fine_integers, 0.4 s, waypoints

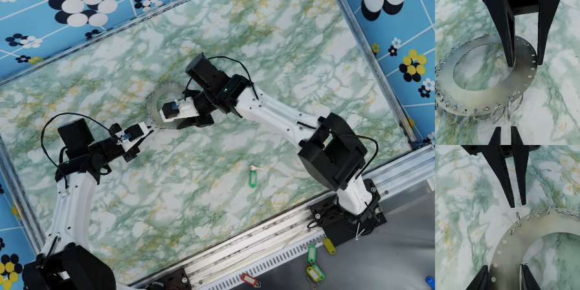R 417 33 55, -4 81 -59, 99 -3 -10, 27. L 432 124 51, 12 -84 -54, -99 -7 -11, 8. Camera 281 -23 815, 4 -2 -100, -42 -91 0
41667,3331,5529,-17022,-15674,-7558,2733,43171,12441,5083,16617,-16418,10227,817

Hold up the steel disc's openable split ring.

41667,3331,5529,-17022,-15674,-7558,0,43123,11191,4065,16595,-16388,10226,844
